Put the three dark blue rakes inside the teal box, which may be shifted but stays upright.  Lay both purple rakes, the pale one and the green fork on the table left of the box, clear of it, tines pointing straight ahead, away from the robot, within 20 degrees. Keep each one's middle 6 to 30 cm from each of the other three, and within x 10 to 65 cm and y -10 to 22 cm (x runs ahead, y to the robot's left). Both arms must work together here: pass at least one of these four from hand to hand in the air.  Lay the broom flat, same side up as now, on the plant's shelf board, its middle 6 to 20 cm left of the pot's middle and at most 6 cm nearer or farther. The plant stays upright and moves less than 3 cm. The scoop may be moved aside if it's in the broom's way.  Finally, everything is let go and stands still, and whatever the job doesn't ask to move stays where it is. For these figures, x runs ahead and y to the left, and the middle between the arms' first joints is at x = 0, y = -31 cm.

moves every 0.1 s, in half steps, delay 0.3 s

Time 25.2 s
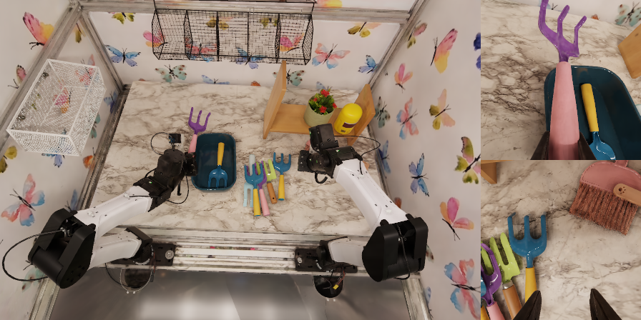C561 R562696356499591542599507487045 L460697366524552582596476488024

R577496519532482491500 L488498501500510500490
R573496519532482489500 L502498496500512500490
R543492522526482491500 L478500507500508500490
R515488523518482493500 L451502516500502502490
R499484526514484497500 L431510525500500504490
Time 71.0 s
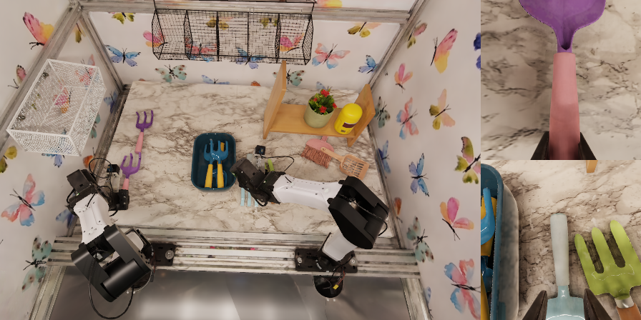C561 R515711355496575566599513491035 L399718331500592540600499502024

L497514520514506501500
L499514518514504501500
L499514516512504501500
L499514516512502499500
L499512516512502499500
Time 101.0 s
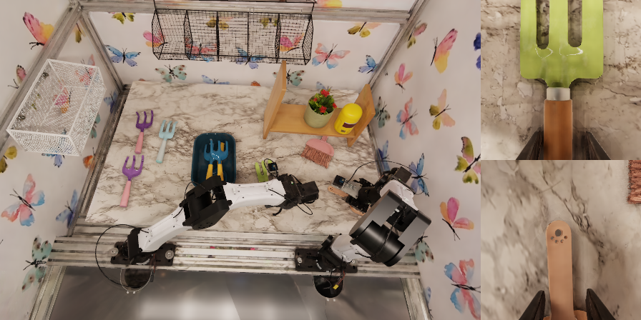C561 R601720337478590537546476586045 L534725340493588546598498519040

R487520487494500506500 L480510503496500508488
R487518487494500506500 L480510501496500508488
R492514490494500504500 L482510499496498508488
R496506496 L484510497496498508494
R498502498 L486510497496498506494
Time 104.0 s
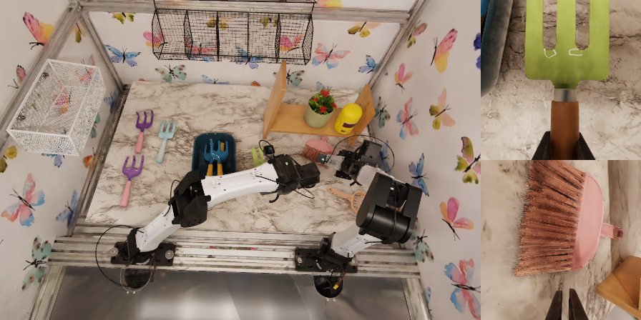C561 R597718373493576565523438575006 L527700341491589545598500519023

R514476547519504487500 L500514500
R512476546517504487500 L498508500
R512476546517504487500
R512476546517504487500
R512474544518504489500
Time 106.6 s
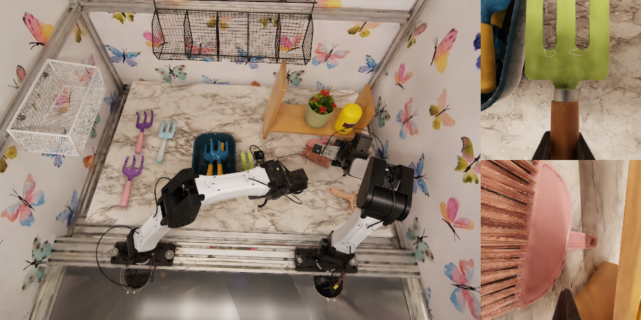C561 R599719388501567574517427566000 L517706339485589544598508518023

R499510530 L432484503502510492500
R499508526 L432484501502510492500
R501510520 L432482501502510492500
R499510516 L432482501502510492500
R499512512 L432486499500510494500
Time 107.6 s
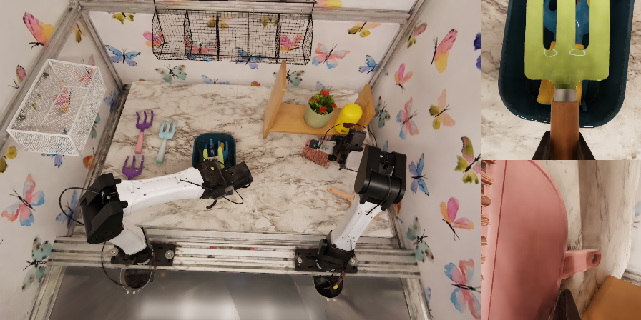C561 R600725397501567574517427566000 L480699338491588546599503513023

R496502502 L462500498498512496500
R496502502 L472502497498510496500
R496504502 L462506498498512496500
R498502500 L446508498498512496500
L432510497498512494500
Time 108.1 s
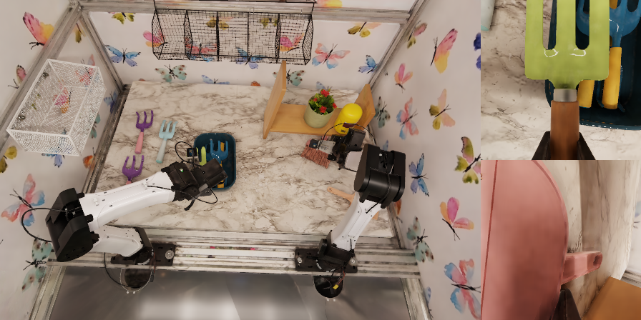C561 R600726398501566575517426565000 L465698337492588546599503510023

L434514497500514494500
L440520497500516494500
L444526497500518496500
L446528498500520496500
L448532500500520494500
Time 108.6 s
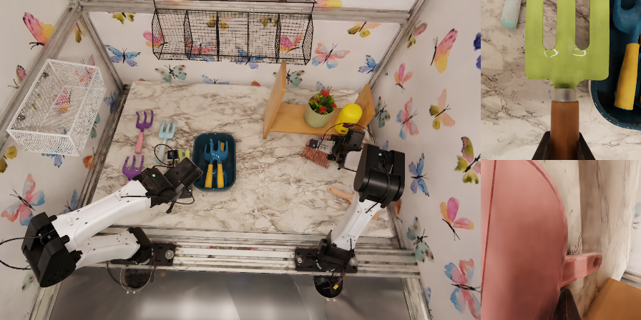C561 R599726399501566575516426565000 L449701336493589546599503510023

L452532502502522494500
L456534502502524494500
L458534506504526492500
L460532508506526492500
L485516515508526492500
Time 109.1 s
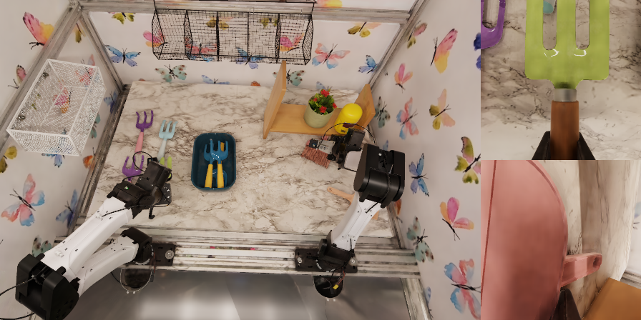C561 R599726399501566575516426565000 L432709333493590543600504509023

L499516518510528494500
L505516524512528493500
L497522522512520493500
L501512524512516493500
L511506528514516493500
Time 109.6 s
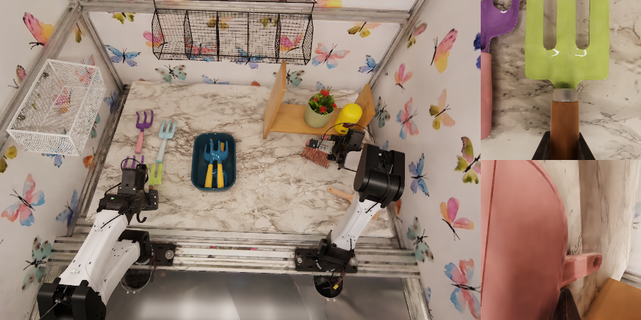C561 R599726399501566575516426565000 L422716331495591542600503506023

L515506529514514493500
L513510525512512493500
L511510526512508493500
L511506526512508493500
L513504527512508493500
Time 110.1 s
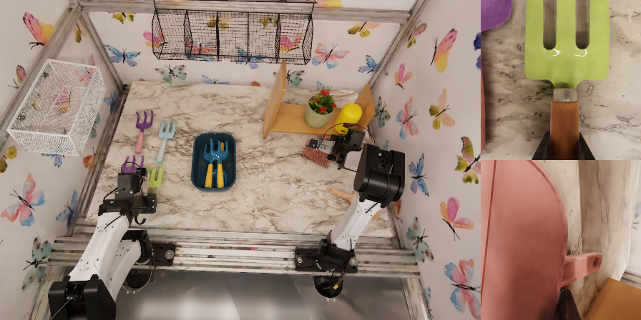C561 R599726399501566575516426565000 L420722330497591542600503501023

L511504526512506493500
L511500526512506493500
L511498520510506494522
L513498515508506494522
L513496515506506494514
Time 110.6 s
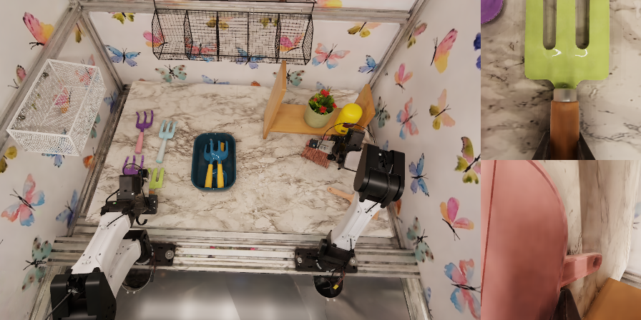C561 R599726399501566575516426565000 L420725331497590543600503500023

L513496513506506494500
L513496513506506494500
L510496510504506494500
L508496508504504496500
L504498504
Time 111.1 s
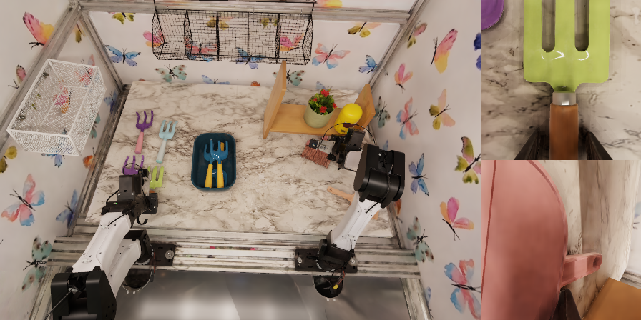C561 R599726399501566575516426565000 L420725332498589545600502499044

L502498504
hold
hold
hold
hold
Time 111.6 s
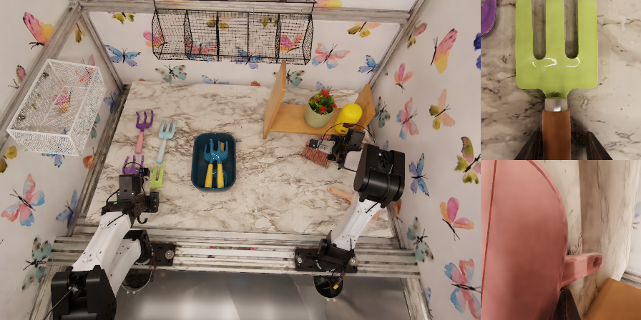C561 R599726399501566575516426565000 L422725333501589546600500497044

R494504490 L500488498
R487506483 L498474498
R477506469 L500444498
R466508457 L500416502
R468508465 L502424504
R468508465 L508430494
R470508465 L515434481490500500500
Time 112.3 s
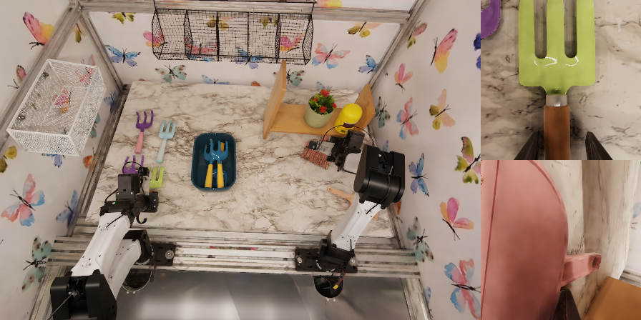C561 R598726396501565576516425564000 L422721334501588547600500497044

R472508463 L515432485492498500500
R468508459 L506450490496494500500
R466508455 L495480486494492500500
R460508448 L493496484494492502500
R460510446 L494492492496494502500
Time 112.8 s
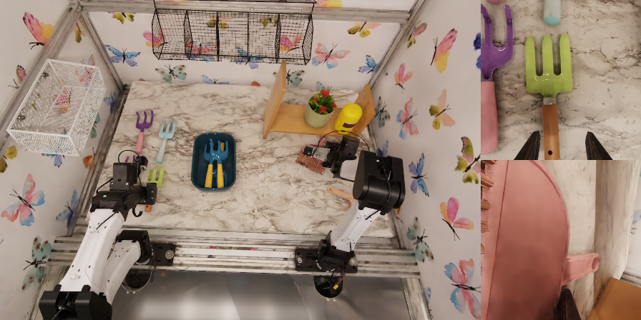C561 R593726390501565576515425564000 L425706335504587549600499494044

R464508450496504500500 L494490496
R466510453496506500500 L494490498
R477508467496506502500 L496488500
R487506477496506502500 L496490502
R495504486496504502500 L498494502
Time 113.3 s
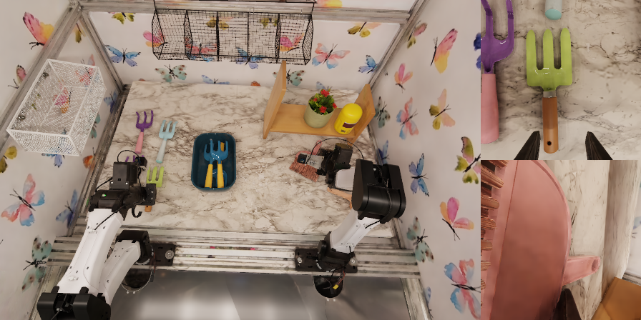C561 R585725382501565576514425564000 L425706333503589546600499496044

R497500486
R498482490498508504506
R496462490498510506506
R496458496503522516507
R496458506509534524506
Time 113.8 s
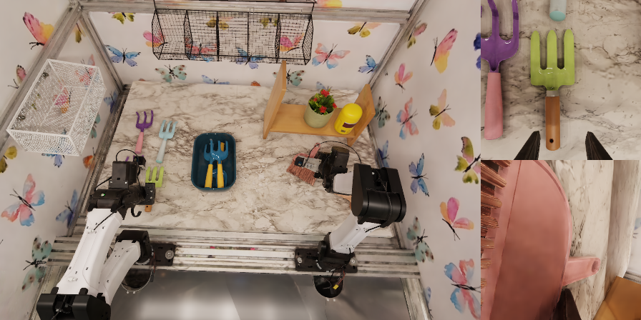C561 R583725379501566576515425565000 L424705333501589546600500498044

R499468512511542530507
R501472516513548531505
R503468518515550531506
R503464520518552533500
R505462520520552533506
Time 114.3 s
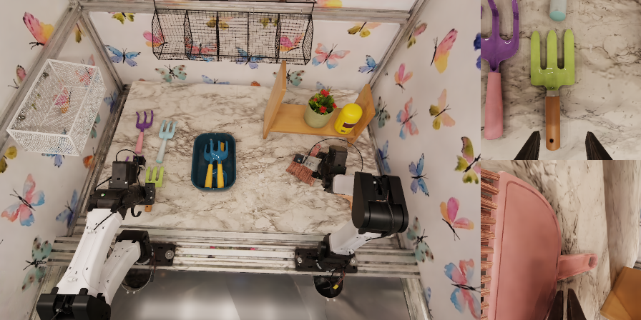C561 R582723376504568573528429564005 L424705333501589546600500498044

R505462522520552533500
R503460524521552533506
R503458526521554533500
R503456526522554535506
R503456528524554535500
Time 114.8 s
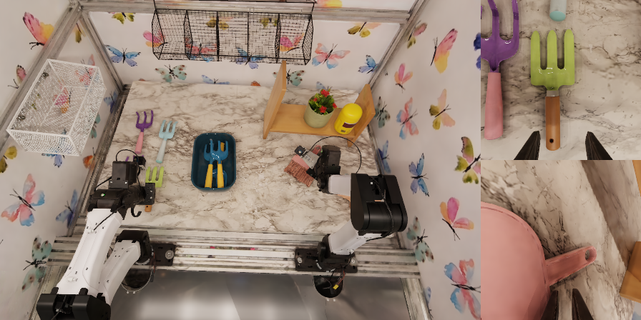C561 R581723376512568572556435551014 L424705333501589546600500498044

R503456528524554535506
R503456528523554533500
R503456528523554533506
R503458526523554533500
R503460524523554533506
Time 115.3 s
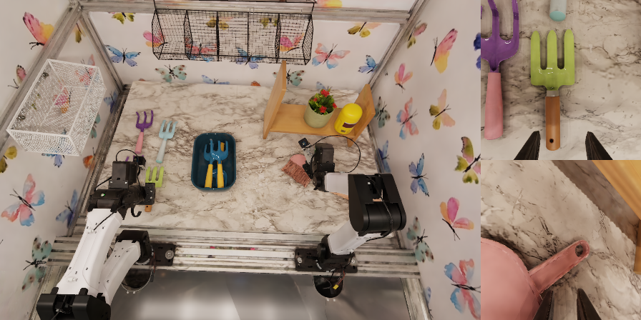C561 R580722376520569570581448528023 L424705333501589546600500498044

R503462524521554533500
R503462524521554533506
R501464524521554533500
R501468522521554533506
R501472520520554533500
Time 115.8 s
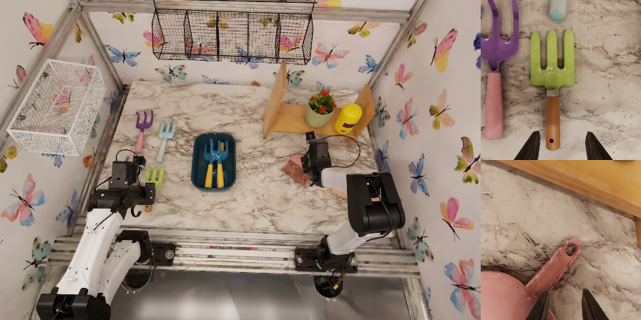C561 R579719377527570566593464500032 L424705333501589546600500498044

R501474518517554531506
R501476518517554531500
R501478518517554531506
R501478516517554531500
R503480516515540521500
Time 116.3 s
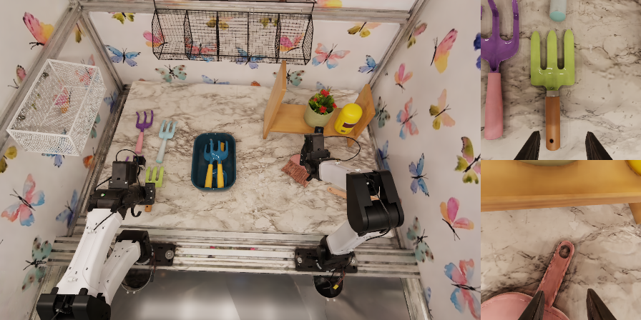C561 R578717378532572561594483471041 L424705333501589546600500498044

R503480514513528511500
R505482514512516505500
R503482518510512502500
R503480522512508499500
R503478522512506497500
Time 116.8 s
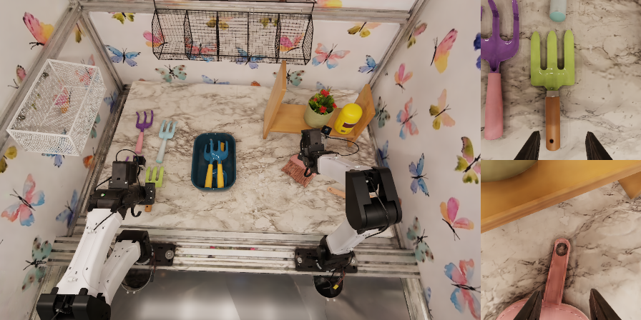C561 R578716378534576555587497450045 L424705333501589546600500498044

R501480520512504497500
R501484518510504498500
R501488514508502500500
R500492510
R500496504
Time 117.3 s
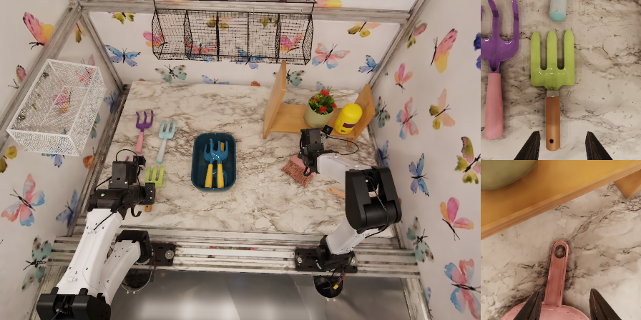C561 R578715379536575556585498447045 L424705333501589546600500498044

hold
hold
hold
hold
R492526494498512500500
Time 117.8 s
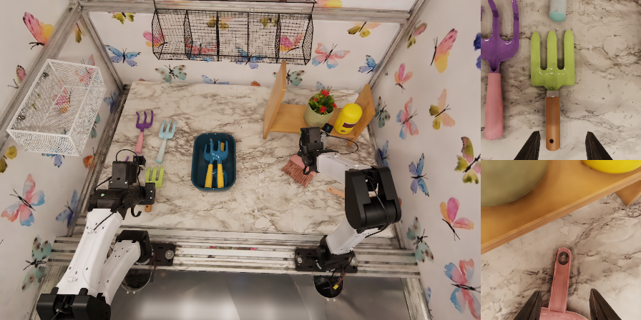C561 R578714380537573558584500446045 L424705333501589546600500498044

R484548491498522500500
R484554493498524500500
R492542494500520500500
R508522506504516500500
R515514515506510500500
R517518519504506500500
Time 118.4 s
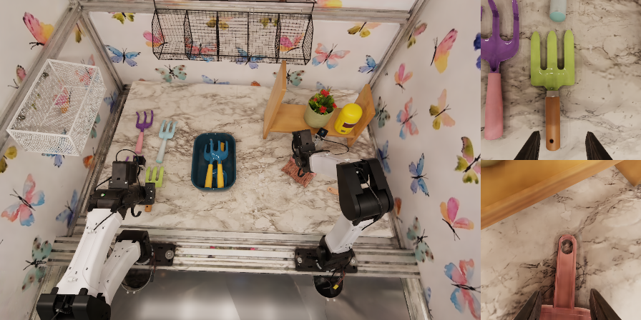C561 R576721379541574553581498441045 L424705333501589546600500498044

R519522519
R519518515
R515512513
R508506508
R506504506
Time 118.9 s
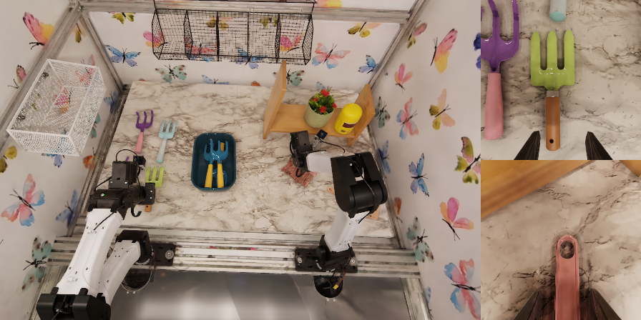C561 R577725381543573552578499437045 L424705333501589546600500498044

R506506502498500500494
R506506500498500500494
R506508498496500500488
R506508498496500500488
R504506498496498500488
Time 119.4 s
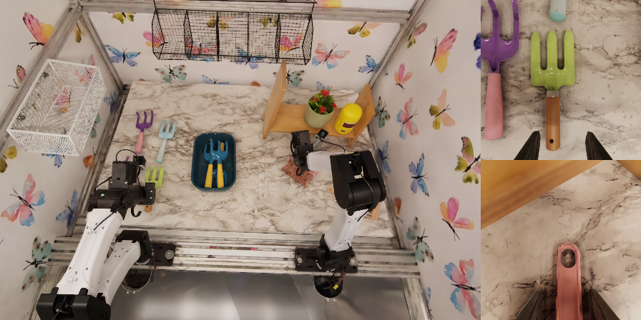C561 R578725383544572553577501436042 L424705333501589546600500498044

R502506498498498500488
R498504498498498500488
R498504498498498500488
R498504496498498500489
R498504496498498500494
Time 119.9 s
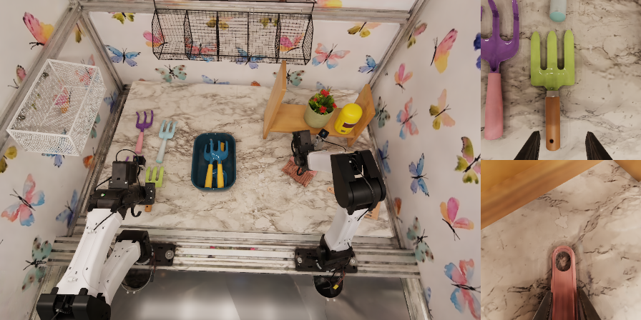C561 R579726383544572553577500436022 L424705333501589546600500498044

R498504496498500500494
R498490492498500500494
R498474490498500500504
R493452484498496500500
R489432478498492500500
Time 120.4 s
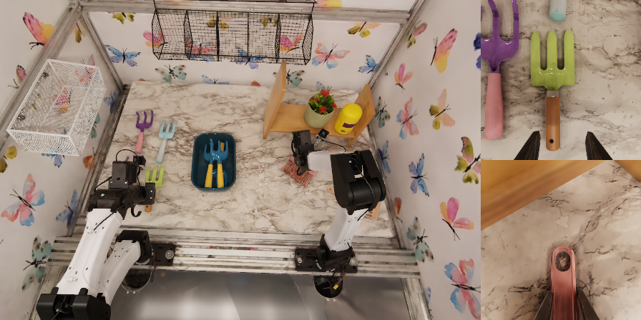C561 R579726383544572553577500436021 L424705333501589546600500498044

R475420483502478500500
R459420486504468502500
R447434482502456500500
R443448475498452500500
R441454473498450498500
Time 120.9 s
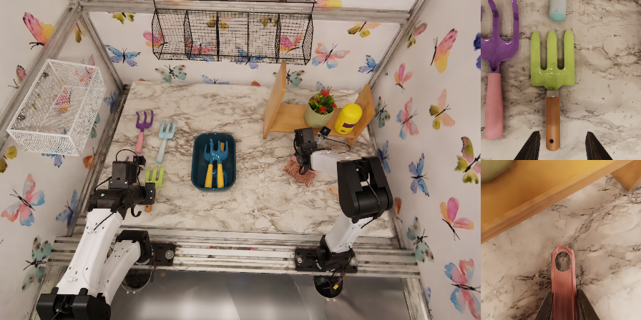C561 R577718381541573555580500440021 L424705333501589546600500498044

R439450477498448498500
R437448479500448500500
R439446479500446500500
R439448477500446500500
R437450475500446500500
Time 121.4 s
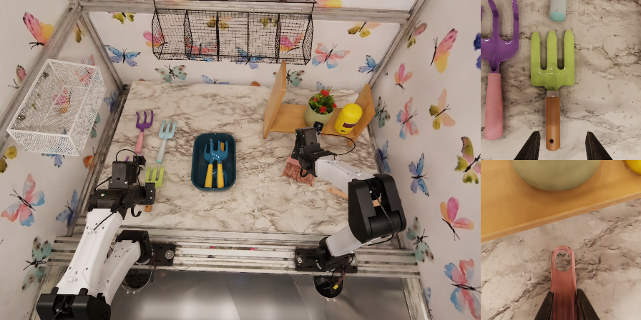C561 R568709379524573564594500465021 L424705333501589546600500498044

R451464478500460500500
R467474485502474500500
R482482493502486500500
R488482495504492502500
R490480496504496502500
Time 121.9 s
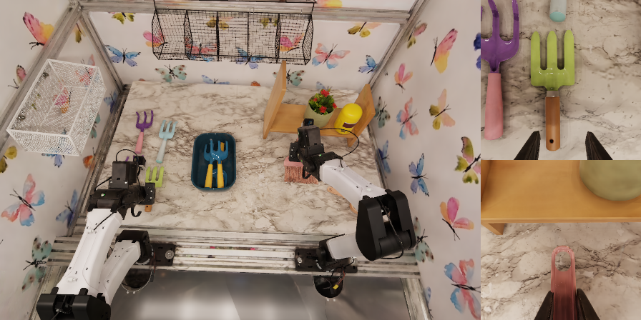C561 R559702376506574567600500491021 L424705333501589546600500498044

R490480498506498504500
R492480498506498502500
R496484500
R498492500
hold
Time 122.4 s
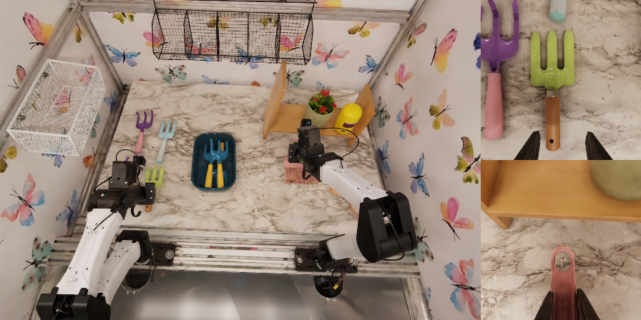C561 R557701375502574567600499497021 L424705333501589546600500498044

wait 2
R489500529500500502500
R481498557500500504500
R472496581500500506500
R470494593500500506500
R474496593502500508500
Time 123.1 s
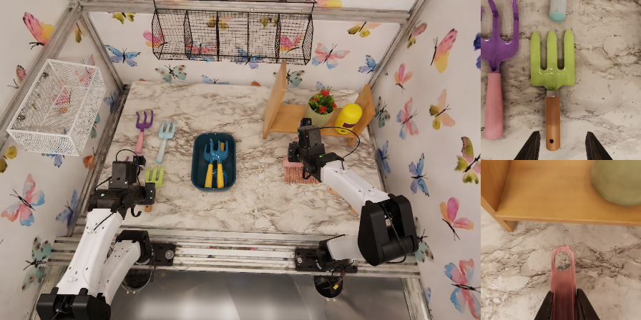C561 R556699376502573568600500498021 L424705333501589546600500498044

R480498579500502506500
R491506578
R502510582
R508516590
R516520589
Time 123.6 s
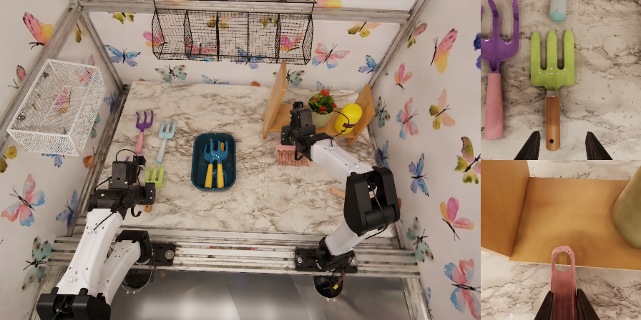C561 R551698391499573569600502499021 L424705333501589546600500498044

R518522589
R516522587
R513522559
R512524550
R512526544494500500500
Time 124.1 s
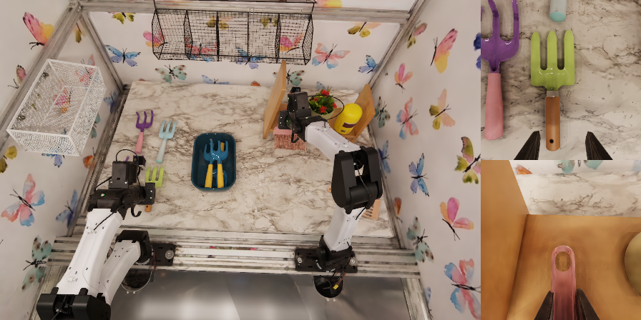C561 R550698408499572569600504497021 L424705333501589546600500498044

R512524552
R514524541
R516526533494500498500
R513526527494500498500
R513526529
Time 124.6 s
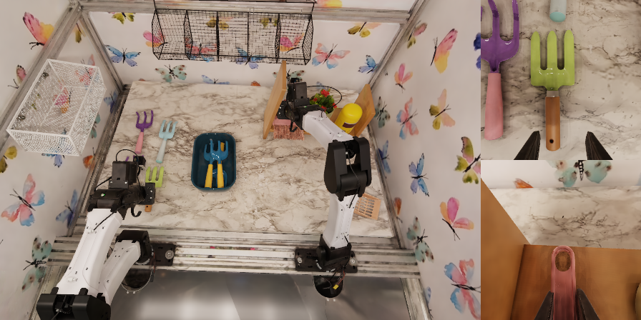C561 R551699421498571570600505498021 L424705333501589546600500498044

R515528525
R515528519
R513530513
R512534509
R512536509
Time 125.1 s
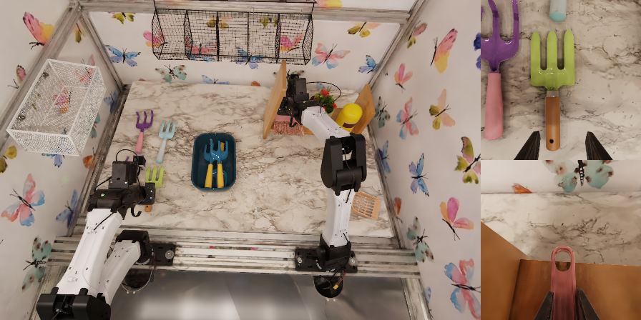C561 R551700426498572570600504498021 L424705333501589546600500498044

R512536509
R512532509496502500518
R512528509498502500518
R512526509498502500512
R512526509
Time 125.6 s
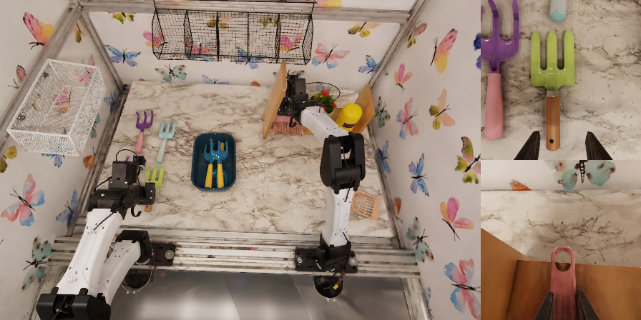C561 R551702426498572569600504498023 L424705333501589546600500498044

R512528509
R510526508
R506516506
R502502504
R498492504
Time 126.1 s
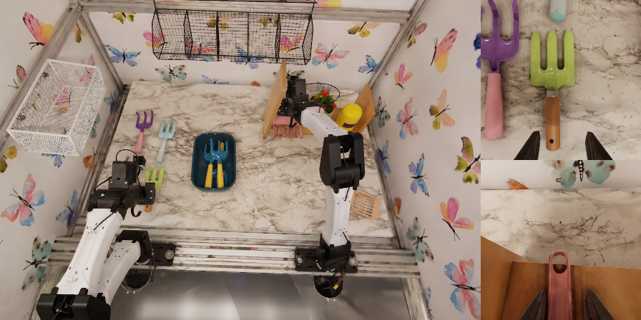C561 R552704427499573568600504498037 L424705333501589546600500498044

R498494502
R500494502
R500496502
R500496502
R500496500
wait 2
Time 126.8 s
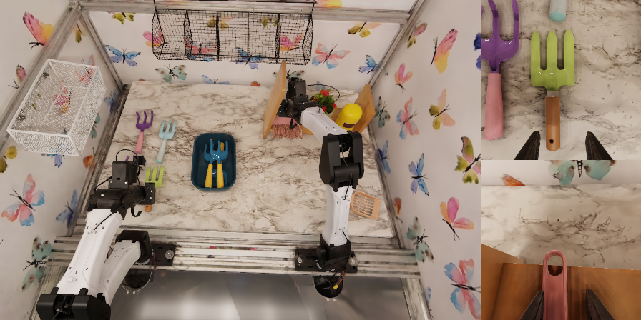C561 R552705427499573568600504497037 L424705333501589546600500498044

hold
R502482504504500500500
R502464506508500500500
R504448510512500499500
R505432514514500499500
R505436512514500499500
R504444506512502499500
R504458500508502500500
R504462498506502500500
